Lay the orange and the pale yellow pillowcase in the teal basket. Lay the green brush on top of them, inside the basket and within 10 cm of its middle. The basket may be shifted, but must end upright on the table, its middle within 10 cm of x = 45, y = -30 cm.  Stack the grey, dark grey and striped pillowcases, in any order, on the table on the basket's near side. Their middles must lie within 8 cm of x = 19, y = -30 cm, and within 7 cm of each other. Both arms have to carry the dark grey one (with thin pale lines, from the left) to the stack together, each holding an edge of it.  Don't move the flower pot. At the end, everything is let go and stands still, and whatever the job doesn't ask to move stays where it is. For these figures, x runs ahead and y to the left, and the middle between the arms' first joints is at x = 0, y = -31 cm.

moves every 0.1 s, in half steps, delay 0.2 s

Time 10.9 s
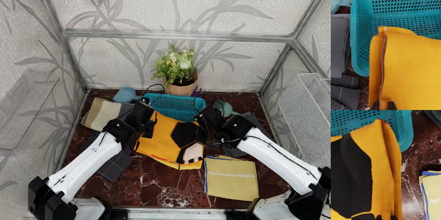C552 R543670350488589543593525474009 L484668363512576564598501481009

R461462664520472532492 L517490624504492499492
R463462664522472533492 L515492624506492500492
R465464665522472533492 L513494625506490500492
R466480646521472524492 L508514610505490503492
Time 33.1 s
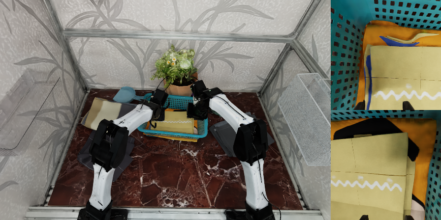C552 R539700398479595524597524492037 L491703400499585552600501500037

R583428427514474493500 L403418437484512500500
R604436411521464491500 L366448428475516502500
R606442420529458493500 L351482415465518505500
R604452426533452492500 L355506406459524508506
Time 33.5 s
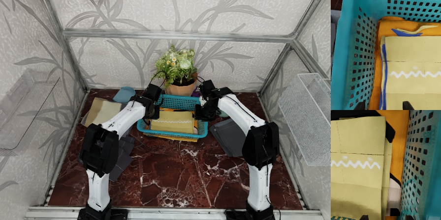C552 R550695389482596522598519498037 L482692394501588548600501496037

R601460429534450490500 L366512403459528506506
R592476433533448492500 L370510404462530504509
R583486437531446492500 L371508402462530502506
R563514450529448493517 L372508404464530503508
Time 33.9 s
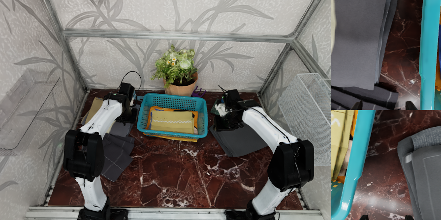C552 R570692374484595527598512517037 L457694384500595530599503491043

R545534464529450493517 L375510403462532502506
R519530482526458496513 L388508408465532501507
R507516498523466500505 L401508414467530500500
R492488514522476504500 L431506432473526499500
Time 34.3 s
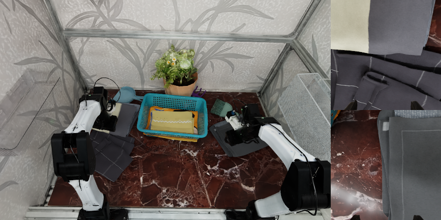C552 R584699363484594530593504536054 L433697372499599512598503481053

R488474515519484505500 L455506449478520498500
R485470510515490506500 L482504464484516498500
R486472507513494507500 L494498476490510499500
R487474503511494507500 L498494483494506498500
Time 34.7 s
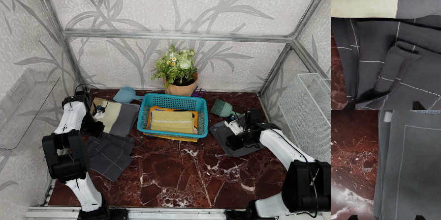C552 R586703363483593533589500546057 L421699364500600502596501472056

R485476502508496508500 L498494485494502498500
R487480501507496506500 L498494485494500498500
R492488500503498505500 L500492485494498498500
R496496501 L499492487
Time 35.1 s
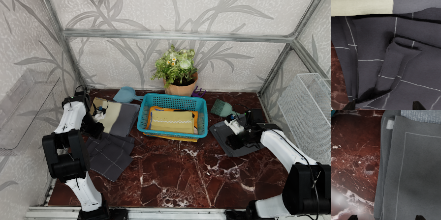C552 R585701364481591536588500548057 L421699363500600500595500468056

L500492494
L499494498
L499496502
hold
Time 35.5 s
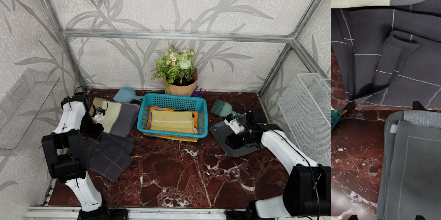C552 R584700364479591536588501548057 L421699361501600498595498468056

hold
R497514510500502500500
R493530519500504500500
R485554533500506500500
R481578542498510499500
R480574538499510498500
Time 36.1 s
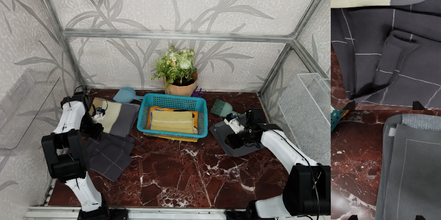C552 R584700365478590538588501548057 L421698361501600498595499468056

R485576540501512496500
R491576541503514497500
R496560532503512497500
R499562520501510496500
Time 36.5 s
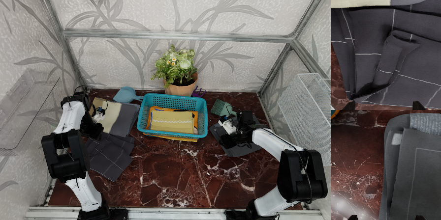C552 R580711370479591536588502547057 L421698361501600498595499468056

R500558515503508497500
R501556511503506497500
R503552505501506496500
R503542497497504497460
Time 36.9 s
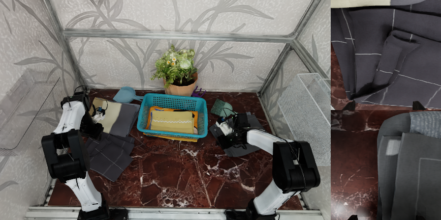C552 R579719374479590539590502544057 L421698361501600498595499468056

R503542488491504496460
R502542478486504498461
R507544473485506496481
R509542473485506494491
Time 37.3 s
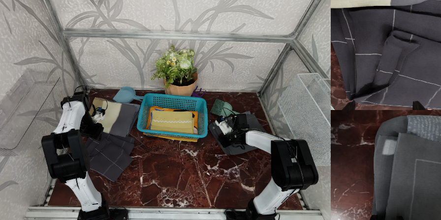C552 R578720377478587544590500544014 L421698361501600498595499468056

R509540473485504494492
R509538473485504494492
R509504473485504494492
R511472474485504494492
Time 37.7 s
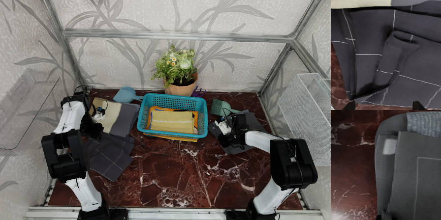C552 R578720377478587544590500544009 L421698362501600498595499468056

R518436480487504495492
R523404483489504495492
R519414492
R515436500
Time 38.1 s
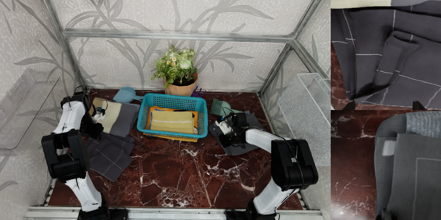C552 R579718375480590538590501544009 L421698362501600498595499468056

R511466497
R507478498
R507474506
R505472512508500500492
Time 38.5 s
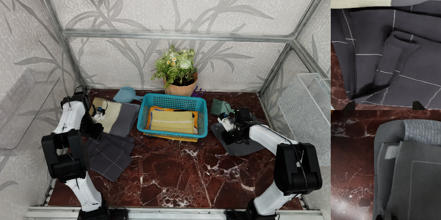C552 R580712374481592535590502543009 L421698362501600498595499468056

R504474516510500501492
R501480513508500500492
R497490510
R496496507
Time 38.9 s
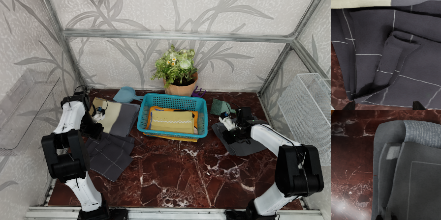C552 R581709374482591536591502542009 L421698362501600498595499468056

R497498505
R497500503
R497500503
R497500503
R497500503
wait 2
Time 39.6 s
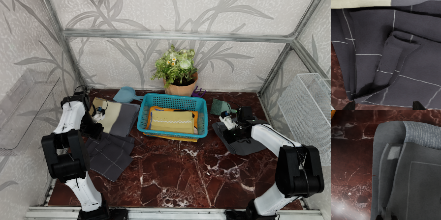C552 R582708374482591537591501542009 L421698362501600498595499468056

hold
hold
hold
hold
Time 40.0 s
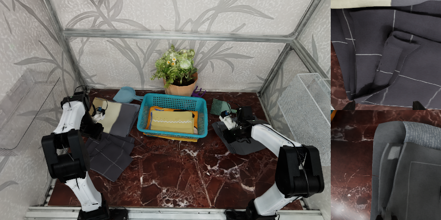C552 R581708375482591538591500542009 L421698362501600498595499468056

R492502477500506500492
R483504454500512500492
R471506412498524499492
R463506383496534501492
R462510368496544501492
R467512365496552501492
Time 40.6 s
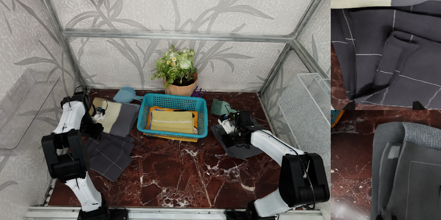C552 R577708367483590540592499540009 L421698362501600498595499468056

R466514369494556500492
R467516373490562499492
R457514389490558497492
R451514404489554493492
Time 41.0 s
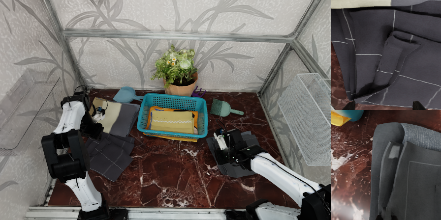C552 R566706346486588544596502528009 L421698362501600498595499468056

R437506432492544492492
R424492459496536491492
R406480488502530494492
R397478498503524495492
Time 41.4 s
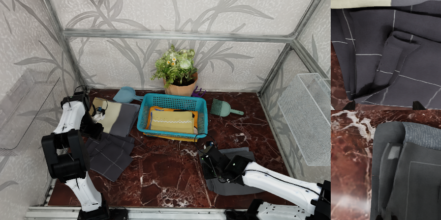C552 R551707331491591541599503517009 L421698362501600498595499468056

R394484501504520493492
R392488501503518490492
R393496499503516490492
R392500501503514490492
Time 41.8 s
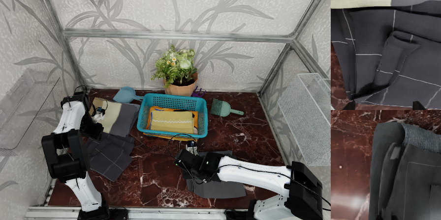C552 R529703330491591541599504513009 L421698362501600498595499468056

R397508500503514488492
R397512500504514486492
R409538501504512486492
R423560501504512485492
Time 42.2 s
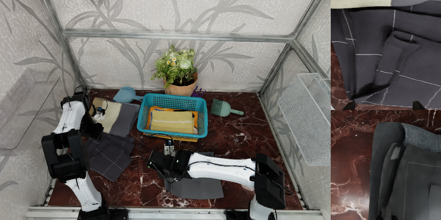C552 R505701329490591541599506511009 L421698362501600498595499468056

R454580502505510483492
R468586504504510485492
R486570505505508487492
R492550508507508489492
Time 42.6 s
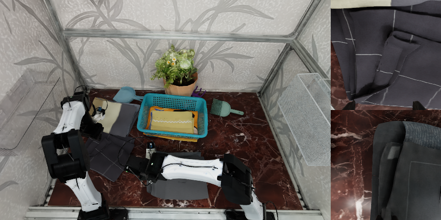C552 R488709329492591540599505510009 L421698362501600498595499468056

R500528508508508492529
R504516509508506494529
R510514509508506492522
R513516507506506491500
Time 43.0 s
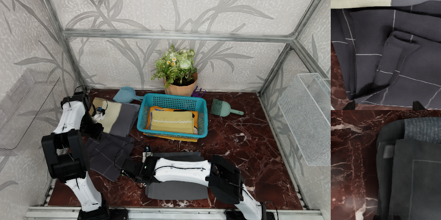C552 R485715329494591540600503508025 L421698362501600498595499468056

R515516506507506489500
R515516506507506489500
R515516504504504491500
R514514502502502492500
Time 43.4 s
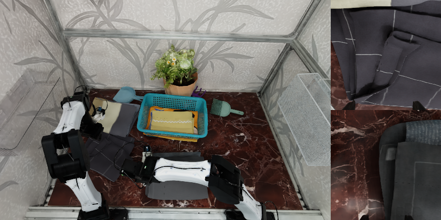C552 R485715329494591541600504507036 L421698362501600498595499468056

R512508501502502494500
R511506499
R509506498
R505506497
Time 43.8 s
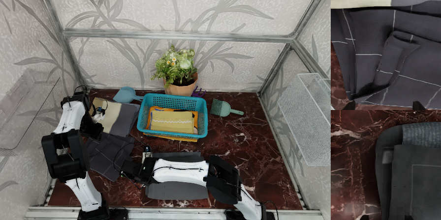C552 R486716330496590543600502506036 L421698362501600498595499468056

R505504497
R503504497
R502504499
R502504499
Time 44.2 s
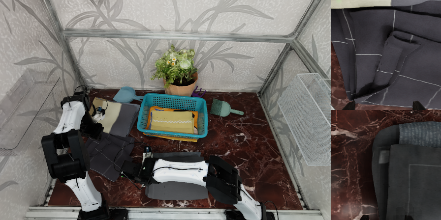C552 R486716330497590544600500506036 L421698362501600498595499468056

R502504499
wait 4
R499474496
R499448489
R484422490498504506500
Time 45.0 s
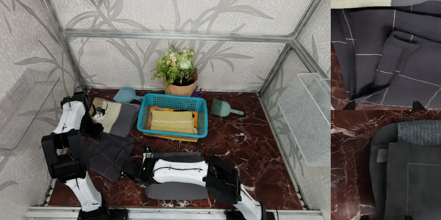C552 R487717330498590543600500506036 L421698362501600498595499468056

R467400493498510516500
R438412508493524533509
R425442518488534544509
R411474524484542552511
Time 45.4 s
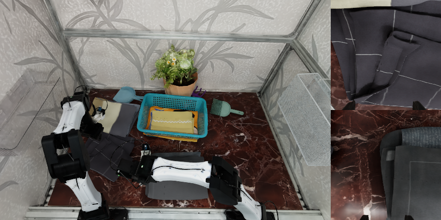C552 R483707329495590544600504504038 L421698362501600498595499468056

R403494530481546555507
R402492536481546557509
R401480538482544559506
R420472529487534550505
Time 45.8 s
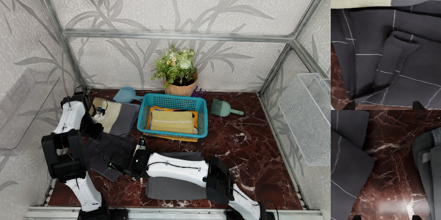C552 R471703332483589542596525485052 L421698362501600498595499468056

R437472521489526541500
R460478512493516527500
R472482511495508519500
R481484509496504514500
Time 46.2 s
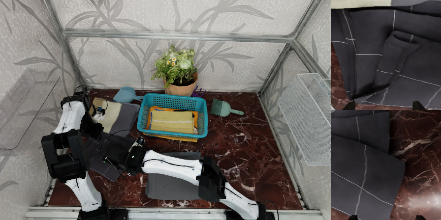C552 R461703335473587541585541468057 L421698362501600498595499468056

R483484510497502512500
R483484510497502512500
R485484509497502512500
R487486509497500510500
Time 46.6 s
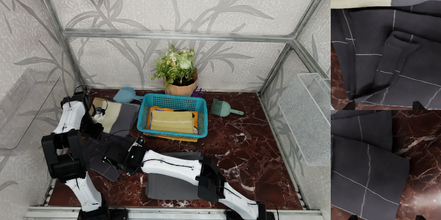C552 R460702335472587541583543466057 L421698362501600498595499468056

R492490506498500506500
R493490502
R496494499
hold
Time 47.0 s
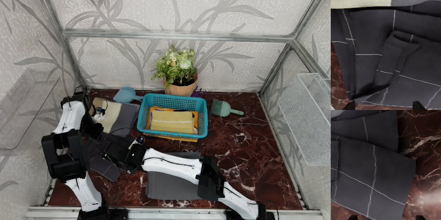C552 R458701337469586540581546465057 L421698362501600498595499468056

R503506497
R503506497
R502506499
R502506499
R502506499
R502506499
R502506499
R502504499
R502504499
R502504499
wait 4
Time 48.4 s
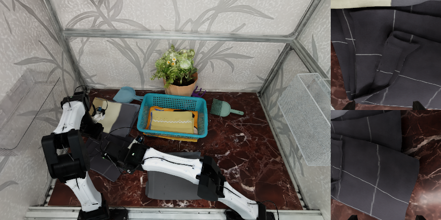C552 R458700337468586540581547465057 L421698362501600498595499468056

hold
R491514510502500501514
R482528520502500501514
R469550531502500501508
R458556541
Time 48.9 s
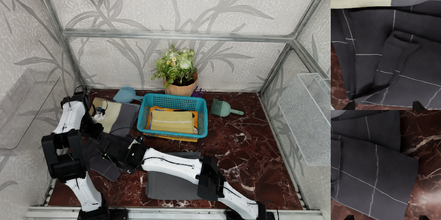C552 R458702337469586540581546465067 L421698362501600498595499468056

R460540541
R473536532503498505500
R482532522503498505500
R486522513503496505500
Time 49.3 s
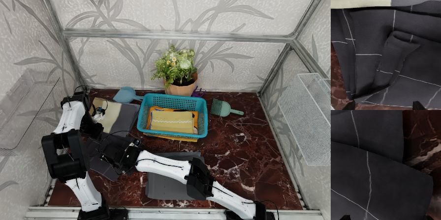C552 R453715341471587540582544463071 L421698362501600498595499468056

R485520509502496507500
R487520509503496505500
R492526506
R497544505
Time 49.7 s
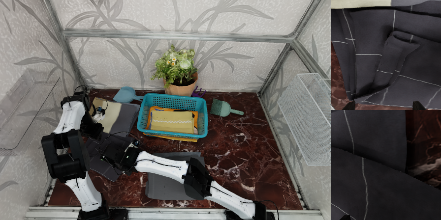C552 R452718343469586541581546464071 L421698362501600498595499468056

R501558502
R504558501
R506558500495496495460
R511560499494496490460
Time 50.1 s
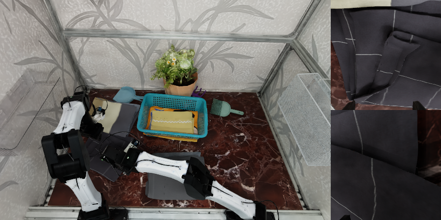C552 R450718344466584543579550465071 L421698362501600498595499468056

R511552499494498490460
R506540500495498495467
R506536500497498495476
R508532500497498495489
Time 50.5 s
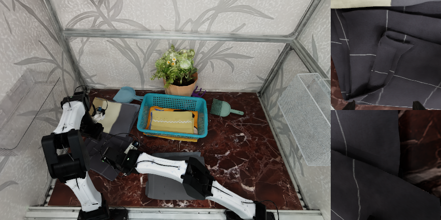C552 R450721343467584542580549465018 L421698362501600498595499468056

R508530500495498495489
R511530499496498493489
R515512498496498493490
R518494494496498493490
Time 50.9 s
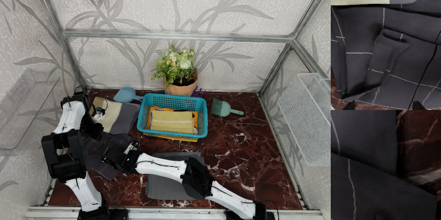C552 R450721344465584543579550465011 L421698362501600498595499468056

R522492493496498493490
R527490493496498493490
R530486489496498493490
R534486488496498493490
R530486489496498493490
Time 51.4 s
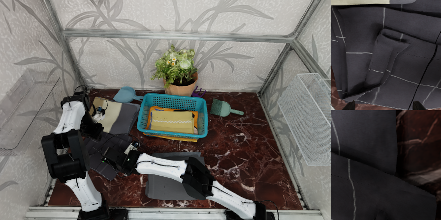C552 R450721343465583543579551465011 L421698362501600498595499468056

R525486492496498493490
R518484494496498493490
R518484494496498493490
R518484494496498493490
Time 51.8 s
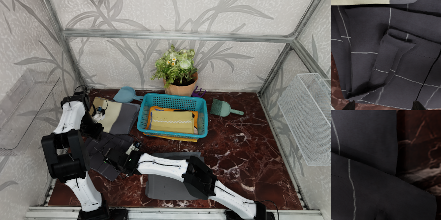C552 R451721343465584542579550465011 L421698362501600498595499468056

R518484494496498493490
R518484494498498493490
R516486496
R509486498
R500486500
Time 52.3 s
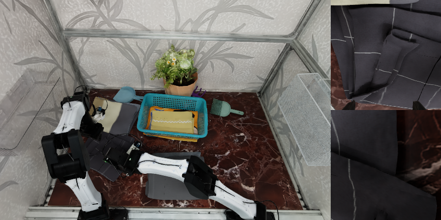C552 R453721342468585541581547465011 L421698362501600498595499468056

R495486503
R491486504503500505490
R491486504502500507490
R489486503502500507490
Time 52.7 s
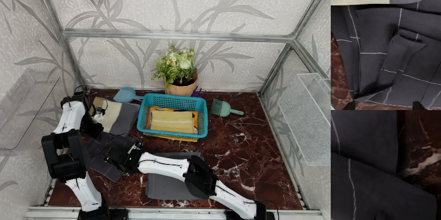C552 R455721342470587540582544465011 L421698362501600498595499468056

R489486503502500507490
R488488505502500507490
R488488505503500505490
R489488503503500505490
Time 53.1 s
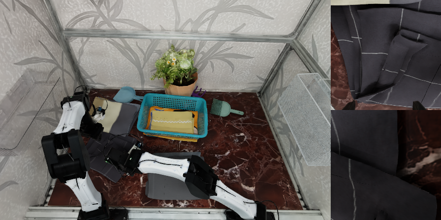C552 R456721341470587539583544465011 L421698362501600498595499468056

R488488505503502505490
R488488505503502505490
R491490504
R493496502
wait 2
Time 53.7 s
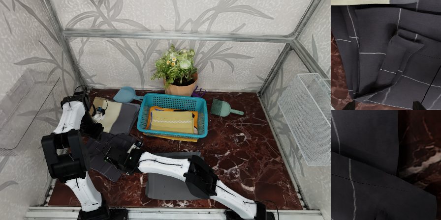C552 R455720342469586540582546465011 L421698362501600498595499468056

hold
hold
hold
R520504493 L495522497
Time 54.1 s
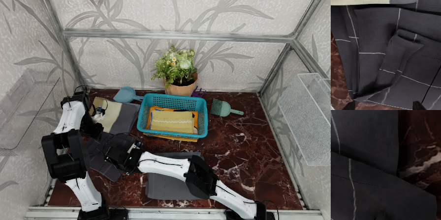C552 R454720342469586540582546465011 L421698362501600498595499468056

R541504484 L491546494
R555502479 L488574491
R551486480 L482588491
R541488484 L478592498
R528488489 L481572508
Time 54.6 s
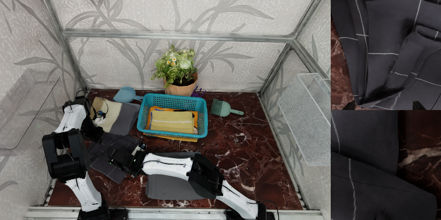C552 R460721340470587540582545464011 L420705359501600496595498469056

R517488492 L485576510
R507488496 L489584510
R505488495 L493580504
R507488496 L493570502
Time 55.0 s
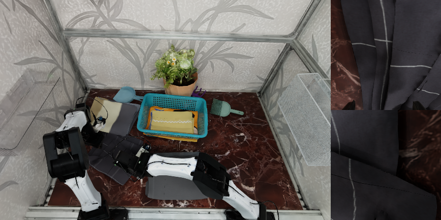C552 R464721339469586540581546464011 L418715359501600498595499469056

R507490496 L492544506501502502460
R507490496 L493534502499502502460
R510494494 L489532503501500504462
R508500494 L497532495496502501482
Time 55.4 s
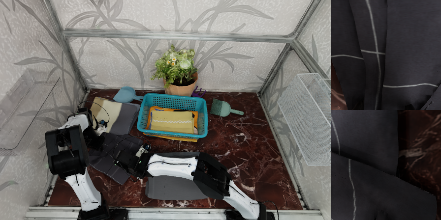C552 R464720339468585541580547464011 L419721359502600499595498469028

R506504493 L502532492495502497492
R506506493 L502530492495502497492
R505506495 L502530492494500498492
R508508494 L504510493494500498492
